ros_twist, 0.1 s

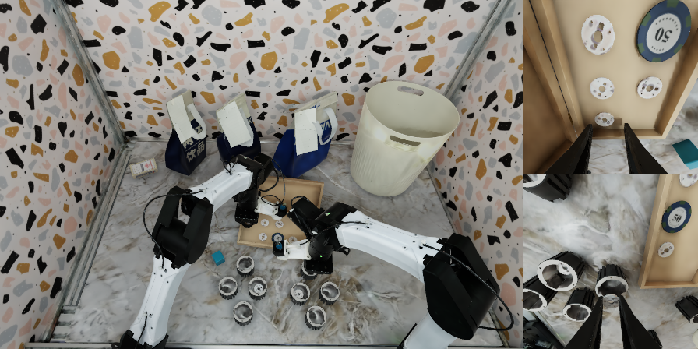R 230 -98 64, 4 3 -100, 99 -11 4, 23. L 392 81 24, 0 0 -100, -99 11 0, 42. Camera -109 53 868, 63 -1 -78, 0 -100 2

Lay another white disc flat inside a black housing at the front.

right_twist: {linear: {x: 0.000, y: 0.000, z: 0.000}, angular: {x: 0.00, y: 0.00, z: 0.00}}
right_gripper: {position: 0.013}
left_twist: {linear: {x: -0.003, y: -0.004, z: -0.008}, angular: {x: 0.00, y: 0.00, z: 0.00}}
left_gripper: {position: 0.043}
